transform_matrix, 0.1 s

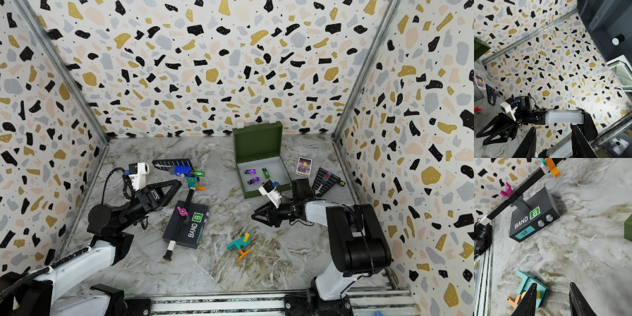R 281 -136 87, 15 88 -44, 76 -39 -53, 33. L 260 108 320, 43 -85 29, -51 4 86, 32. Camera -119 -55 884, 64 -2 -77, -3 -100 0
right matrix: 0.637 0.757 0.148 0.281 0.257 -0.389 0.885 -0.136 0.727 -0.526 -0.442 0.087; gripper: 0.033
left matrix: 0.741 -0.513 0.433 0.260 0.522 0.035 -0.852 0.108 0.422 0.858 0.294 0.320; gripper: 0.032

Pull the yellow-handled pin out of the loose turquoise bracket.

right matrix: 0.494 0.861 0.118 0.250 0.312 -0.302 0.901 -0.148 0.811 -0.408 -0.418 0.088; gripper: 0.034
left matrix: 0.705 -0.457 0.542 0.274 0.573 -0.083 -0.815 0.079 0.417 0.886 0.204 0.283; gripper: 0.031
